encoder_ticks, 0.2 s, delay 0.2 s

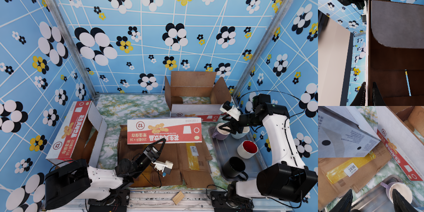R joints -13 81 83 -77 -40 -67, 295 -261 263, 34 58 -74, 86 -51 -1, 59. L joints -62 69 7 85 -14 117, 182 45 279, 63 -69 37, 49 -1 -87, 11. Camera -124 62 886, 64 1 -76, 2 -100 1
1902,2970,2993,1170,1591,1283,59,1345,2834,2128,3020,1894,3381,11

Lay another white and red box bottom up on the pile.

1902,2970,2993,1170,1591,1283,60,1150,2746,2085,2898,1611,3352,40
